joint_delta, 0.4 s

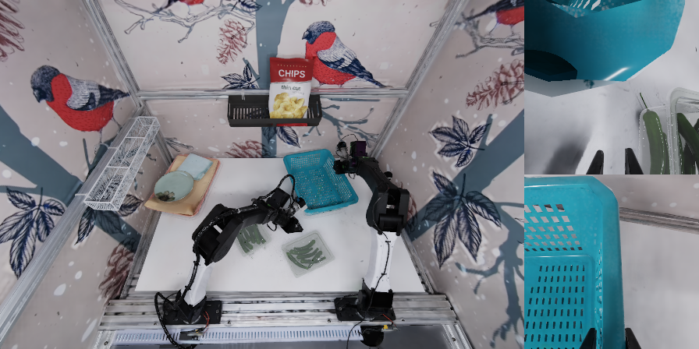R joints -5 133 114 -32 -11 -12, 600 -328 95, 62 14 -77, 18 -98 -3, 17. L joints -42 123 81 -15 38 1, 296 -105 41, -10 -73 -67, -78 -36 51, 16. Camera -107 60 898, 64 -1 -77, -2 -100 0

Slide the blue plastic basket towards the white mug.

R450535562476539531497 L499508498507516500488
